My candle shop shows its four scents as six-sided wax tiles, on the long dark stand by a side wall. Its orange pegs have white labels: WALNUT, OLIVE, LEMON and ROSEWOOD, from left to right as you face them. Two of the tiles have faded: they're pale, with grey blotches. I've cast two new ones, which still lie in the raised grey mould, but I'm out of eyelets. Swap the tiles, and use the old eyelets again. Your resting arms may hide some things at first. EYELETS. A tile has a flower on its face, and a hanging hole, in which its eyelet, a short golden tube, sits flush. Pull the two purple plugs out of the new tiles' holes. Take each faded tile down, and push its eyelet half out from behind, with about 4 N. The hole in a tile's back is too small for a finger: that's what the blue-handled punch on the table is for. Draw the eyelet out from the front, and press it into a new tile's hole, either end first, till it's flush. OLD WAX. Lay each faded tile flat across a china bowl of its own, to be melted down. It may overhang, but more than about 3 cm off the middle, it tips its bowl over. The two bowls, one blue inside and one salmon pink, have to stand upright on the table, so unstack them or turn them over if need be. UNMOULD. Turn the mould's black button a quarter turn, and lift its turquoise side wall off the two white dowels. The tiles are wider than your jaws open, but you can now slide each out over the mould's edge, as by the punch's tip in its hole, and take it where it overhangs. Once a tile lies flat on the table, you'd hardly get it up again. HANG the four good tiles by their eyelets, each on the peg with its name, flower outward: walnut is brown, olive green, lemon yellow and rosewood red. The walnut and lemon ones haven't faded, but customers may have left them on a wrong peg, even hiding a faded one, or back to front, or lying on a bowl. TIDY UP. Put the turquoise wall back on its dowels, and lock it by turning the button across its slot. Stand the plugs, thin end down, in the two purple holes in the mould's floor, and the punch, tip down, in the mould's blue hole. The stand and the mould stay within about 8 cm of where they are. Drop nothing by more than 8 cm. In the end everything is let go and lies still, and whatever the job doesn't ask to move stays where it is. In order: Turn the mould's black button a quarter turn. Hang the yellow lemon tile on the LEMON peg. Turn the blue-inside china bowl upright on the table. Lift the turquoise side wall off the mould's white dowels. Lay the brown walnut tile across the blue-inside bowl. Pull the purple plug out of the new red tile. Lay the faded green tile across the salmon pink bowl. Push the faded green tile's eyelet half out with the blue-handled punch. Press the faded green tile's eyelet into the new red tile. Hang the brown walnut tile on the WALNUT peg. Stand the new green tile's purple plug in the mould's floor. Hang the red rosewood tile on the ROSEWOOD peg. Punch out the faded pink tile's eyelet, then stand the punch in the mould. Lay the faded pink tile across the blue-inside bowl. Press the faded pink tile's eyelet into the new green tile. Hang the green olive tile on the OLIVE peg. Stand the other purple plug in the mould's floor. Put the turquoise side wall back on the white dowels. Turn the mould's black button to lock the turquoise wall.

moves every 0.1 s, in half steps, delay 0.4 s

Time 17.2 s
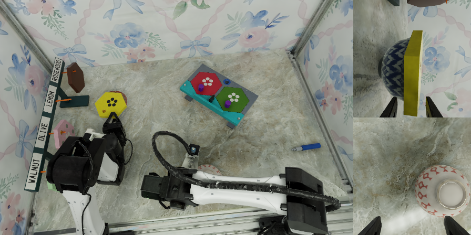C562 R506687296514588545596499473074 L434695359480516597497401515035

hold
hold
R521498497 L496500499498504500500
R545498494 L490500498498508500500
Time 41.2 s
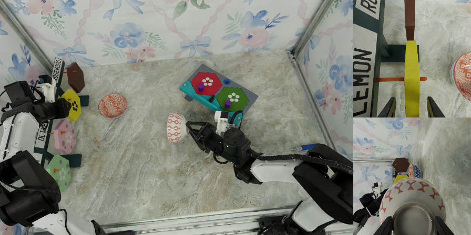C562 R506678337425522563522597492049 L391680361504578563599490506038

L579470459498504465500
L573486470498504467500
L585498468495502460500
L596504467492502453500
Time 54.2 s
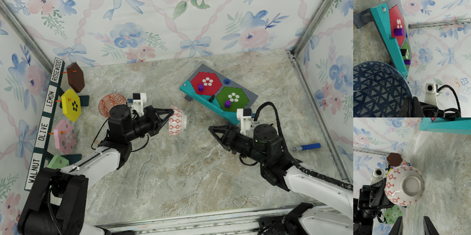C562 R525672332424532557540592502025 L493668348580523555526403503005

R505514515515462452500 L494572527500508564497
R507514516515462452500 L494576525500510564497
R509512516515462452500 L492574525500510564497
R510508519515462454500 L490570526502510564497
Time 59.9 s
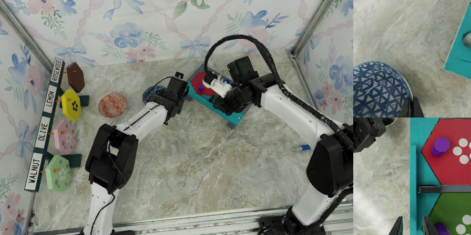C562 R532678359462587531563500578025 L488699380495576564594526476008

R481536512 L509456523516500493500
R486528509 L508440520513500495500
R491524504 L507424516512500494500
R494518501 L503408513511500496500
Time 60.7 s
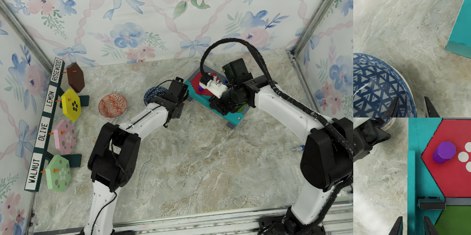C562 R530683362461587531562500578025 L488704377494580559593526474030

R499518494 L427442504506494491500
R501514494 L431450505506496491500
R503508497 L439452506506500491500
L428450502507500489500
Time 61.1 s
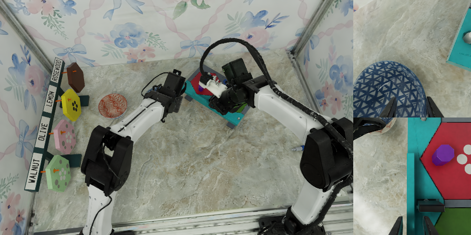C562 R529683363461586532562499578025 L484693378496579561594523477036

L437446506509500490500
L432442509511500490500
L435442507511502490500
L427444504511502490500
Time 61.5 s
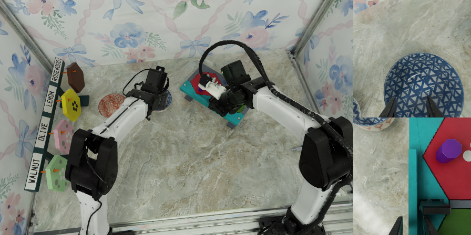C562 R529685362462587531563500578025 L472690378496580560597519482036

L439448504510502492500
L437446506511502490500
L437446504511502490500
L426444501511502490500
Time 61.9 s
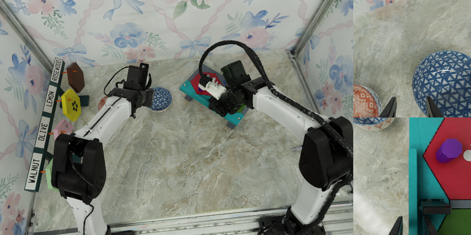C562 R529685362462587531563500578025 L460686378498579561598513485036

L438450502510502492500
L438448500510502492500
L439450498508502492500
L427448497506502491500
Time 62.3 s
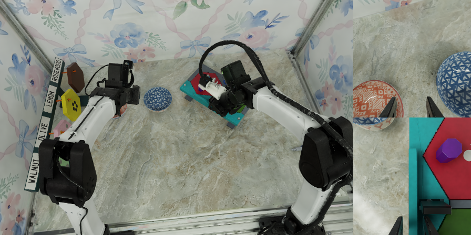C562 R529685362462587531563500578025 L449682378501579562599508489036

L439450498508502494500
L438440502510502494500
L439432504512504493500
L426426508514502491500
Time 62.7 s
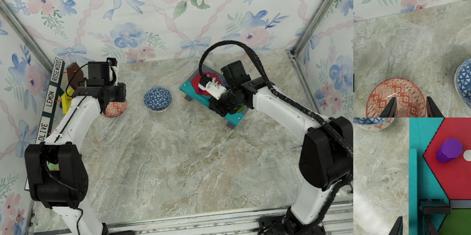C562 R529685362462587531563500578025 L438679378503578563600503492036

L437432508513502495500
L435442505513500497500
L439448504513502497500
L427450506515500495500
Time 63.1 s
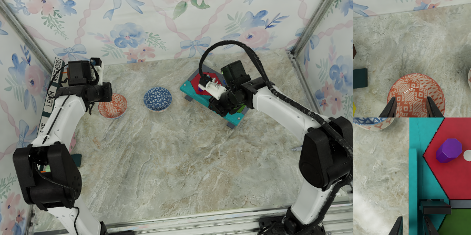C562 R529685362462587531563500578025 L426677377505578562600498496036

L435454507515500497500
L430458508516498500500
L433464513516500500500
L420464516520498501500
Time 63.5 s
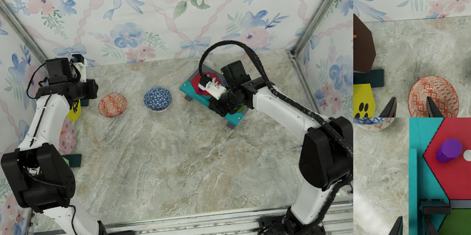C562 R529685362462587531563500578025 L415672377505576565600494499036

L430466521520498503500
L434478526518498504500
L447486533516500504500
L449486535518500504500
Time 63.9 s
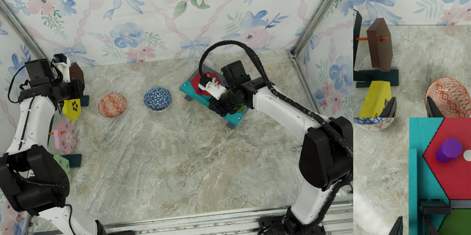C562 R529685362462587531563500578025 L404669376504573569600491504036

L448486531516500504500
L459482525514500503500
L474484531513502505500
L486488532511504505500
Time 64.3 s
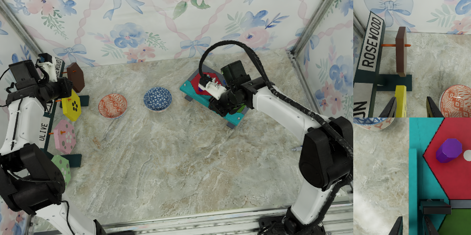C562 R529685362462587531563500578025 L394668378501569572599490508036

L492492533509504504500
L492496533509504504500
L494494534509504504500
L496494534509504504500
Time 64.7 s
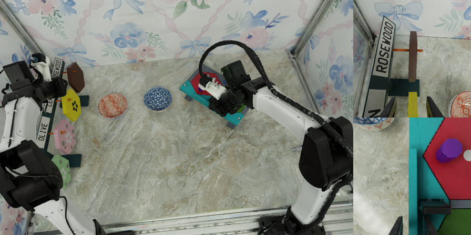C562 R529685362462587531563500578025 L389669380500567574599489510036

L496492534509504504500
L496490528509504504500
L497486524507504504500
L497484520507504504500
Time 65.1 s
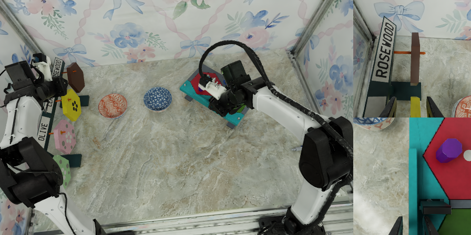C562 R529685362462587531563500578025 L388671382500567574599489510036

L500482518507504504500
L500486516507502504500
L500488516505502503500
L501488515505502503500
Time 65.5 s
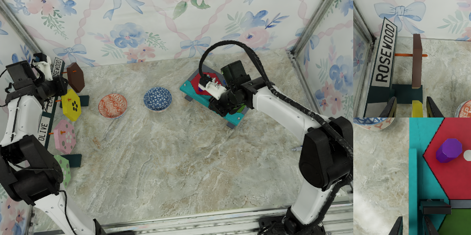C562 R529685362462587531563500578025 L387672384500566575599490510036

L502492511
L501496504
L501498502
hold
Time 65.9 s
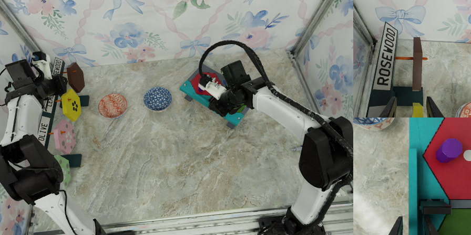C562 R529685362462587531563500578025 L387671385499565576599490509036

hold
R500500500500500502475 L503512515
R500498500500500502475 L506522528
R498498500500500502492 L507532539500502500500
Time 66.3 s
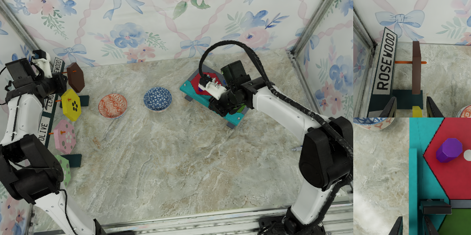C562 R529685362462587531563500578025 L387670386499564577599491509036

R498498500500498502492 L510536537
R498498500500498502492 L502524525
L497516520
R496498499 L494508519
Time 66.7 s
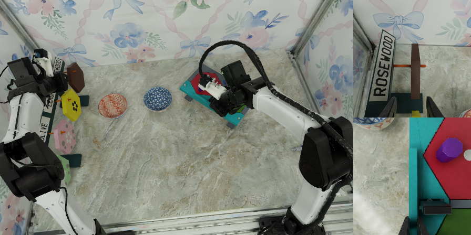C562 R529685362462587531563500578009 L388672389500564577599491508036

R496498499 L494506519
R496498499 L494508515
R496498499 L495512511
R496498499 L493512511
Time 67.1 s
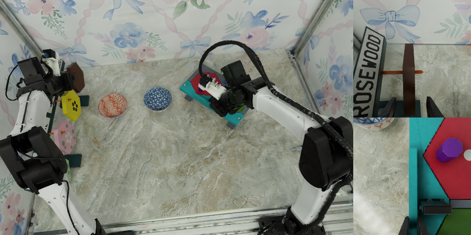C562 R529685362462587531563500578009 L390677393502564577599491505036

L491512512
L491514512
L492510508
L495508503
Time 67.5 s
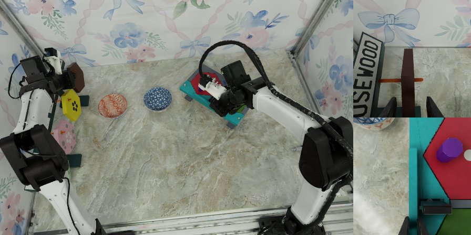C562 R529685362462587531562500578009 L390678396502564577599491505036

L496504501
L494500499
L494502499
L492502498
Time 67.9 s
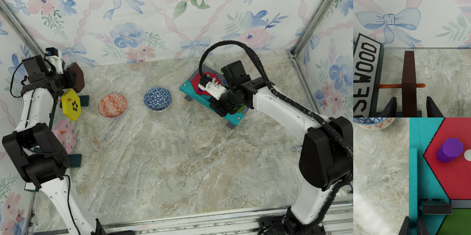C562 R529685362462587531562500578009 L389680398502564577599491505036

L494500499
L496500499
hold
hold
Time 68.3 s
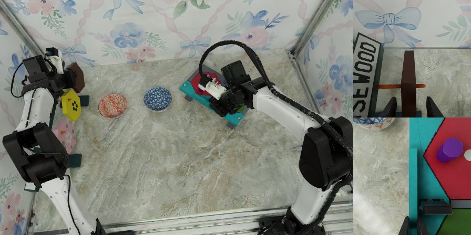C562 R529685362461587531562500578009 L389680398501564577599491506036

hold
hold
R500496502 L500500500502502500464
R500492502 L500500500502502500464
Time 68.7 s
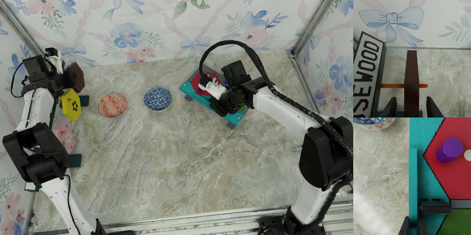C562 R529685362461587530562501578009 L389680398500564577599491508036

R500488502 L500500500500502500485
R500484502 L500500500500500500487
R500480502 L500500500500500500487
R500478502 L500500500500502500487
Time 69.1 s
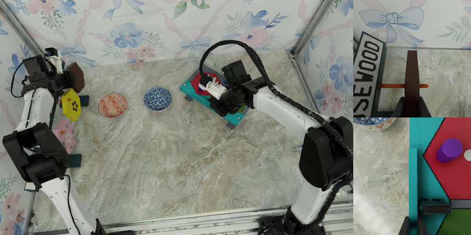C562 R529685362461587530562501578009 L389680398500564577599491508016

R501478502
R501476502
R501474502
R501474502
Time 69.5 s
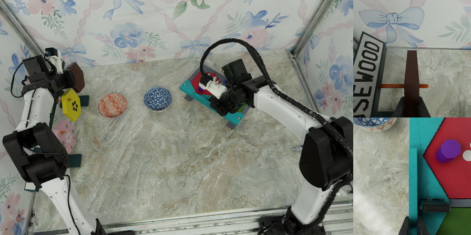C562 R529684362460587530562502578009 L389680398500564577599491508015

R501468502
R501464502
R500458502505500497492
R501458504507500497492
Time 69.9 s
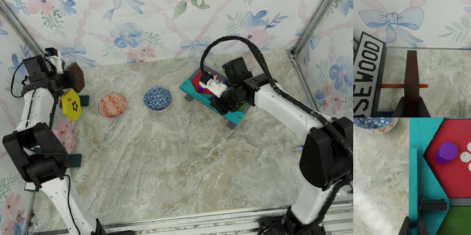C562 R529682362460587529562503578009 L389680398500564577599491508015

R501452504507500497492
R501448504507500497492
R517436508507500497492
R533432510507502497492
